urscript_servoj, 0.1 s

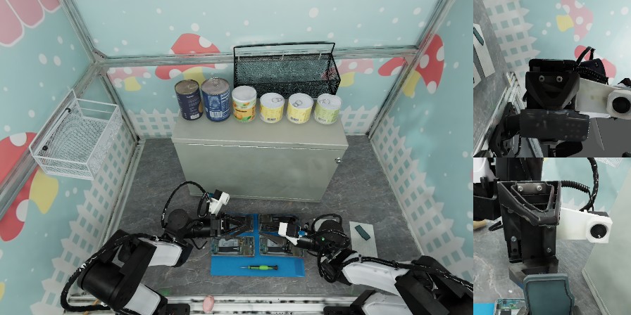R joints 36 76 15 62 -41 -15, 205 -23 196, 24 97 0, 94 -23 27, 26. L joints -26 89 19 78 64 -83, 214 41 197, 2 -100 7, -25 6 97, 77. Camera -91 35 908, 62 3 -78, 2 -100 -3
servoj([0.6247, 1.3296, 0.2650, 1.0863, -0.7187, -0.2532]) # right
rq_move(184) # right
servoj([-0.4533, 1.5552, 0.3376, 1.3695, 1.1206, -1.4425]) # left
rq_move(44) # left

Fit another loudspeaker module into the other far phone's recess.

servoj([0.6244, 1.3292, 0.2654, 1.0751, -0.7197, -0.2566]) # right
rq_move(195) # right
rq_move(43) # left
